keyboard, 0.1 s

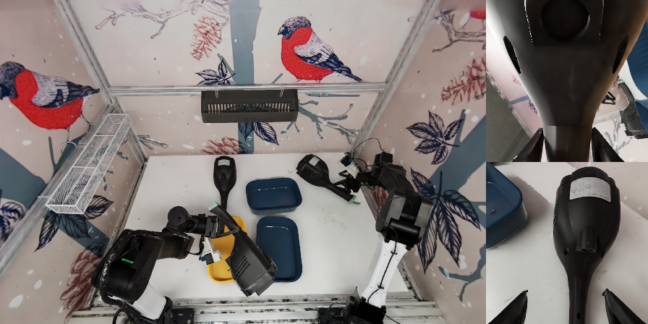R 426 784 600, -59 66 47, 62 -1 79, 72. L -23 678 319, 99 -4 -14, 10 89 44, 44. Camera 896, 0 74 67, 100 0 0

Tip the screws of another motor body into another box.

L> r1 i1 x44
